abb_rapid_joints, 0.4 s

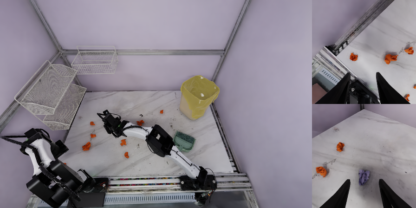R joints 59 146 120 -17 13 14, 370 245 60, 57 49 -66, 64 -77 -1, 60. L joints 50 66 50 -62 -1 1, 141 470 120, 13 15 -98, 74 -67 0, 52. Camera -130 -48 897, 63 -3 -78, -3 -100 2
T_ROB_R: MoveAbsJ [59.0,146.2,119.7,-16.8,13.4,13.9], vmax, fine, tool0;
T_ROB_R: g_MoveTo 60.3;
T_ROB_L: MoveAbsJ [49.7,66.3,49.7,-62.0,-0.5,0.8], vmax, fine, tool0;
T_ROB_L: g_MoveTo 51.7;

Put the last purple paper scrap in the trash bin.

T_ROB_R: MoveAbsJ [58.6,151.3,123.5,-15.8,13.1,13.6], vmax, fine, tool0;
T_ROB_R: g_MoveTo 60.4;
T_ROB_L: g_MoveTo 52.1;
